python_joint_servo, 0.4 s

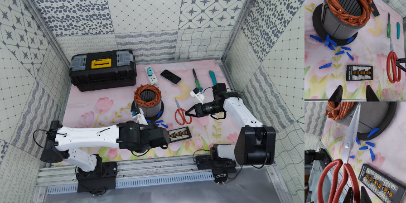R joints -5 70 46 -58 -55 -19, 215 -179 165, 13 82 -56, 39 -56 -73, 9. L joints -89 78 70 -59 -44 -99, 127 12 228, 67 -26 -69, 16 -86 48, 31. Camera -192 20 930, 54 -2 -84, -7 -100 -2
right.servo_j([-0.084, 1.216, 0.810, -1.012, -0.965, -0.338])
right.gripper.move(0.009)
left.servo_j([-1.561, 1.369, 1.223, -1.034, -0.770, -1.735])
left.gripper.move(0.031)

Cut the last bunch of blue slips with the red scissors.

right.servo_j([-0.527, 1.433, 0.777, -1.005, -1.220, -0.538])
right.gripper.move(0.000)
left.servo_j([-1.502, 1.117, 1.069, -1.104, -0.748, -1.670])
